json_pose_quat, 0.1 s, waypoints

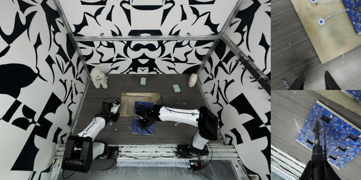R 155 34 89, 3 25 -97, 45 -87 -21, 23. L 262 235 53, 48 -26 -84, -46 -89 1, 33. Camera -131 93 900, 60 -2 -80, -3 -100 0
{"right": {"position": [0.155, 0.034, 0.089], "rotation": [0.118, -0.966, -0.226, -0.043], "gripper": 0.023}, "left": {"position": [0.262, 0.235, 0.053], "rotation": [0.073, 0.933, -0.224, 0.273], "gripper": 0.033}}

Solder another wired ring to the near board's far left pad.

{"right": {"rotation": [0.116, -0.966, -0.225, -0.043], "gripper": 0.000}, "left": {"position": [0.247, 0.257, 0.055], "rotation": [0.016, 0.953, -0.050, 0.297], "gripper": 0.034}}
